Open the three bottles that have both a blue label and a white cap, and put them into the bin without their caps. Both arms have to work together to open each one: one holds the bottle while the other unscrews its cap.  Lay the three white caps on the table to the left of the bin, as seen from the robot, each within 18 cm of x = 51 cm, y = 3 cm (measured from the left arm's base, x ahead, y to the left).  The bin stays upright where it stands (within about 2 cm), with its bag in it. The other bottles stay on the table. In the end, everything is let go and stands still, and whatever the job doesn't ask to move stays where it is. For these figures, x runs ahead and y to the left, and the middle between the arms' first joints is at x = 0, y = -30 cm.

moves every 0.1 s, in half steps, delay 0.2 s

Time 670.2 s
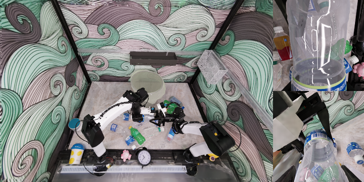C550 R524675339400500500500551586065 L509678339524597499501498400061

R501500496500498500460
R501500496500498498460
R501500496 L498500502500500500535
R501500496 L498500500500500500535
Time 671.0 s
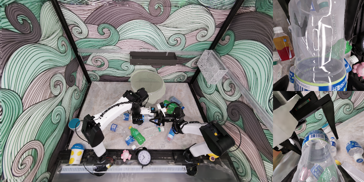C550 R524676339400501500501552585058 L509678339524597499501498400094

R510496499 L488492500500500488500
R521494497 L476484501497500475500
R544490492 L458470498504500444495
R564492489 L452452495512502417495
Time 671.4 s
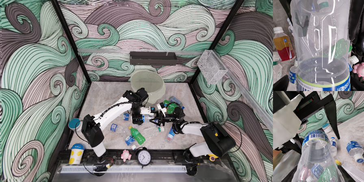C550 R525675339400501499500551586058 L508678340526596498502498400094

R563502483 L471452492528510399489
R549508479494496499490 L503454496546518389492
R527514480492494499490 L528466502559530393488
R514516486490496499490 L535466507569534397492
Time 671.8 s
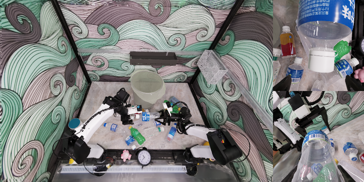C550 R534671339400500502501548588058 L496676338556583506509502400084

R505514491492498499490 L537456511577538408488
R503512494492500499490 L531448508582540417492
R503512496492500499490 L523440505585540429488
R503512496492500499490 L516442500585540437492
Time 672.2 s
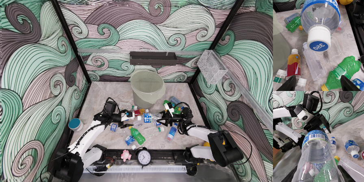C550 R536672337400500499499548588058 L497680338586548516506522403070

R502508498494500499490 L509444493584540449489
R502506500 L506452489581538457492
R502504502 L502456484573534468495
L499462480564530475500
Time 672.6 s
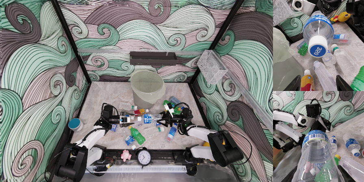C550 R536673336400500499499550586058 L499679339598517513503551414056

L497462481549522483500
L497472481534514489500
L496480483521510493500
L496492487510506497500
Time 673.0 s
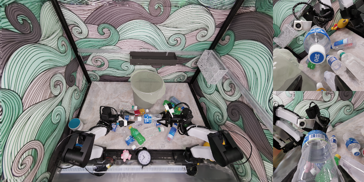C550 R536673337400500499499551586058 L500675338600503504501571429053

L495500491
L495502493
L497502495
L499502496
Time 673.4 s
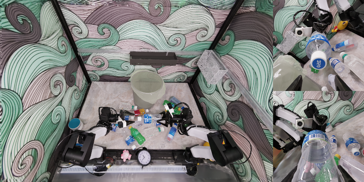C550 R536673337400500499499551586058 L500673337600501501500575434053

hold
hold
hold
hold
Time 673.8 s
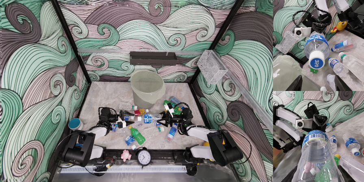C550 R536673337400500499499551586058 L499674336600501500500575434053

hold
hold
hold
L508496499498496500494
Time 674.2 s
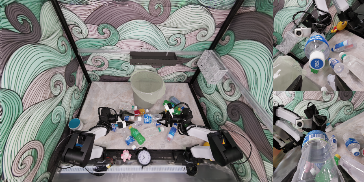C550 R536673337400500499499551586058 L499673336600501500500576434053

L517492496494494501494
L535490495492492503500
L549492495487490504500
L548498503487490504500
L540500514489488505500
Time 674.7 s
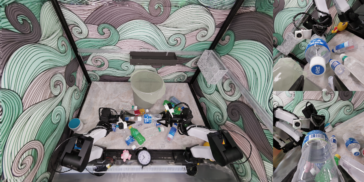C550 R536673337400500499499551586058 L502672334600501501500576435048

L526498520494488503500
L516494518496492501500
L510492518498494500500
L508490513
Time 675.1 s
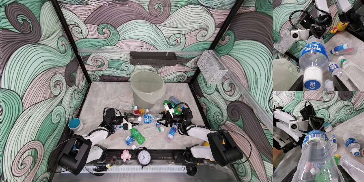C550 R536673337400500499499551586058 L507673333600503504500573431048

L509490511
L509490509
L507492507498498500460
L504496503498500500460
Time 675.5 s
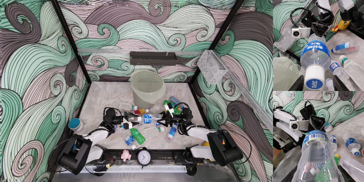C550 R536673337400500499499551586058 L508673335600504505501573431048

L502500502498500500472
L502500500498500500472
L502498500500500500472
L500498500482500499490
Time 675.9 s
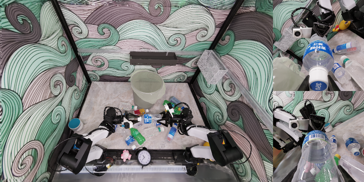C550 R536673337400500499499551586058 L508672335600503506501572431029

L498498500466500499490
L498498500428498496490
L496500499394498493490
L492500499366496493490
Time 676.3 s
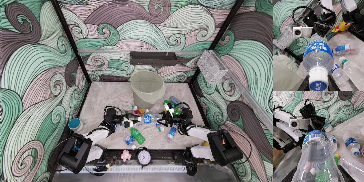C550 R536673337400500499499552586058 L508672336600504506502566424029

L490500499350496491490
L490500497340496492490
L488500496336496491490
L486500496332496491490
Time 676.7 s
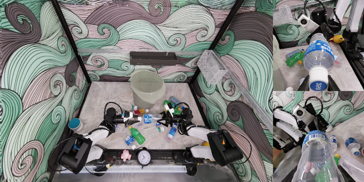C550 R536673337400500499499552586058 L508672336600504506505509401029

L484498496332496491490
L480498495334496491490
L477498495334496489490
L467498491344498490490
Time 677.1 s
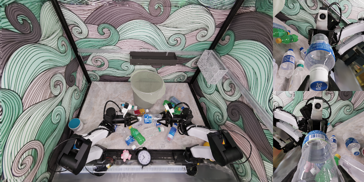C550 R536673337400500499499551586058 L507672336600504506507433426029

L457498490354498490490
L453498487386500492490
L458500484412502494490
L472508480442506496490
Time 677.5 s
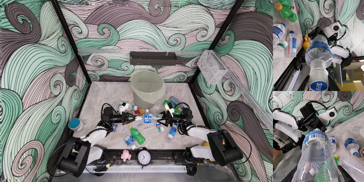C550 R536673337400500500500551586058 L503671337600504508504400493029

L485512480466506497490
L493512481484506498490
L492510483494504499490
L494506487
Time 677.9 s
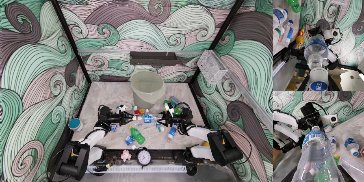C550 R536673337400500500500551586058 L499671337600503507502403523029

L493506489
L495504491
L497502494
L499498496
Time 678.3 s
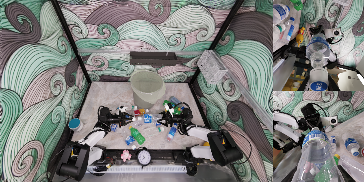C550 R536673337400500500500551586058 L499672335600503506502404526029

hold
hold
hold
hold
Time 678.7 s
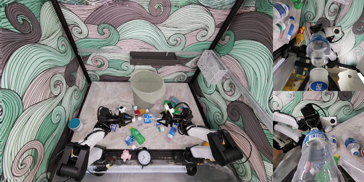C550 R536673337400500500500551586058 L498671334600503505502403525029

R507482505506508499490 L490506517492490503490
R515466508514518500490 L481512532485480506490
R536426519533538496490 L458526567466456515490
R554400532547556494490 L442538595450436523490
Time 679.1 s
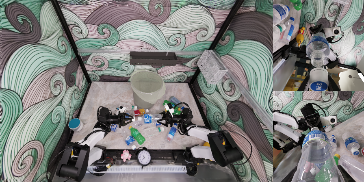C550 R537672336400500500500551586058 L497672335600503507502403525029

R568378546555574485490 L423550620436418538490
R576376551553582479490 L409566629425408548490
R565394570534588472490 L399582629419406559490
R557416587517590468490 L390600624414406569490
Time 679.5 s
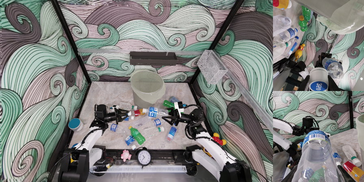C550 R544652337403496524523521595059 L489674349592517535501410543029

R530438619491590464490 L383608615414410579490
R511454641475590464490 L378604604417416585490
R494474661463586461490 L376598592421424590490
R493488667459582458490 L378594582423432590490
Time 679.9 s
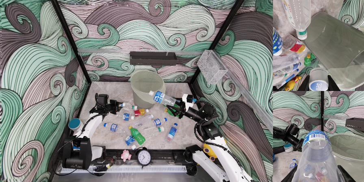C550 R548630346418499557557502582059 L474683372559558556500431572029

R485510664456566455490 L379600570419444577490
R476528654452548455490 L381606560415452563490
R474534628453530461490 L392612539416462541490
R471542607454518465490 L396612522416466523490
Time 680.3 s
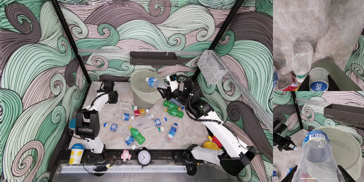C550 R539626373441529576580503560058 L460695394517590541498458591029

R481544566463512473490 L418602493430472512490
R491538537471508480490 L443592472442480508490
R503526506482506487490 L475578450457488506490
R508508499491504493490 L490566456469492506490
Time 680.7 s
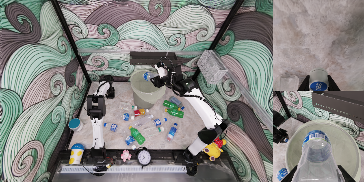C550 R532631392454553572585501553058 L446712407503599514486486598029

R508502497496504497490 L497548463479494505490
R504496503 L496542467481494505490
R501492506 L496536469483496506490
R501490508 L498528473485496506490
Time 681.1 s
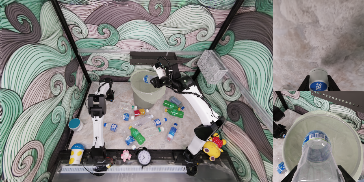C550 R532634391457560568585501553058 L444719404503600505485495599029

R501490508 L498526473483496506490
R499494506 L498524471483496506490
R499498506 L498522471483496506490
R497500506 L498522473483496506490
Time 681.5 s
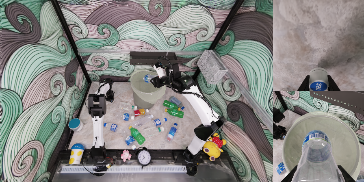C550 R533633391458559569585500552058 L444720404503600505484495599029

R497500504 L498518473485496506490
L497510481489496505490
L497498490
L498496498
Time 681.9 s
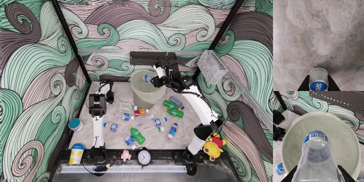C550 R533633392459559569586500552058 L444723401502600500483501598029

L500496500
L501496504
L501496504
L501496504
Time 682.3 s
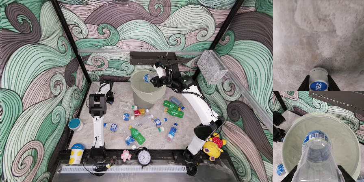C550 R533633392458559569586500551058 L443723400500600498481503598029

hold
hold
hold
R497512510496500497490 L500500500500502500520
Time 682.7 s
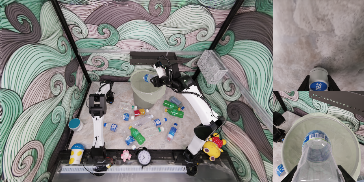C550 R533633392458558570586500551058 L443723401500600498481502598029

R491522519493502495490 L500500500500502500520
R481552546485502490490 L502500500500502500518
R475582563476504483490
R475618565469504479490 L500486500
R478642556463502477490 L500472502
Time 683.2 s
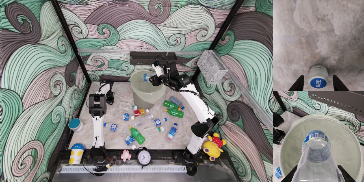C550 R530635397459560569586500551058 L443723401500600498481502598048

R483652536461498478490 L509436493
R484646526462494485490 L517406482
R486640516465492489490 L537384455498502500505
R482634512469488492490 L556364435500504500505
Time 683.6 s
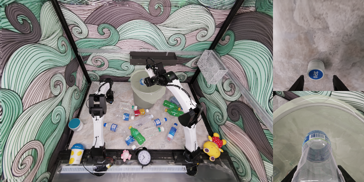C550 R524656408466574558586500551058 L443719402500600499482501598048

R487622506471488492490 L577374408500508500509
R490618501471490492490 L592398390500514500506
R495606495473492490490 L603444369496518499509
R497590490475492490490 L607472370496522499507
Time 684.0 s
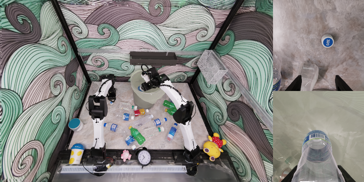C550 R520676410468583545585504553058 L453701394500600500487500599056

R502560486483494492490 L606484375500522500509
R502540486487494494490 L606484390506522497505
R504524486488494496518 L585484415508516497500
R506522487490494497518 L564486434509510495500
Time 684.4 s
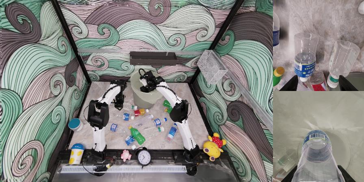C550 R519689410471588537584505554058 L472696371498600495503505600067

R506522487490494497516 L535490467507502495500
R506522487491494495500 L512494486505496497500
R508504489494496497500 L503494496505496497500
R509488491498496500500 L500494498505496497500
